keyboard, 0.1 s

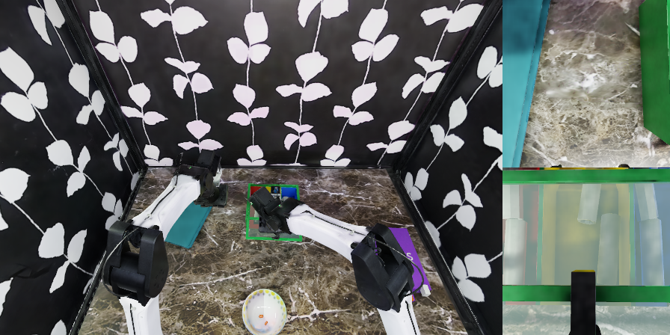R 68 759 468, 2 86 50, 100 1 -6, 5. L -123 697 515, 13 92 36, 99 -10 -11, 34. Camera 836, -1 72 70, 100 1 0

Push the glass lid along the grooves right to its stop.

R> w3 x1
